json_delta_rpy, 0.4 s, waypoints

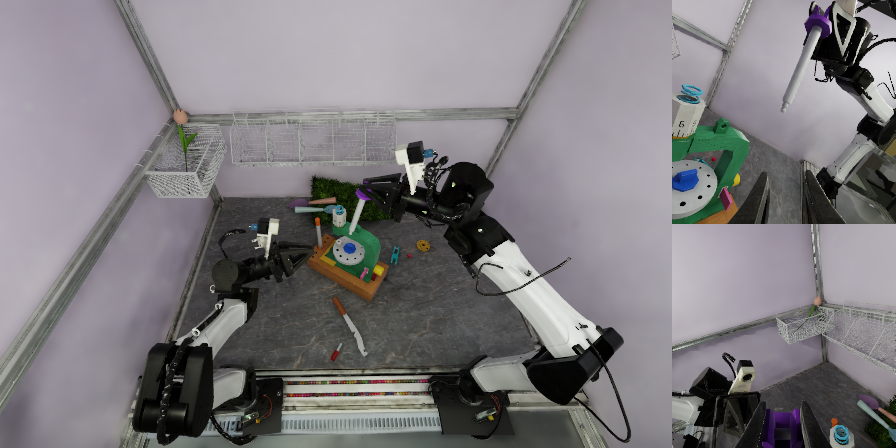R 313 -15 488, 39 92 4, 90 -38 -20, 22. L 262 123 322, 23 -95 18, -87 -12 49, 23. Camera -113 59 888, 63 -1 -78, -2 -100 0

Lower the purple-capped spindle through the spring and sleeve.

{"right": {"position": {"x": 95.5, "y": 57.3, "z": 15.1}, "rotation": {"roll": -12.7, "pitch": -7.5, "yaw": -8.6}, "grip": 0.00}, "left": {"position": {"x": -0.1, "y": -0.1, "z": 0.1}, "rotation": {"roll": 0.0, "pitch": 0.1, "yaw": 0.0}}}
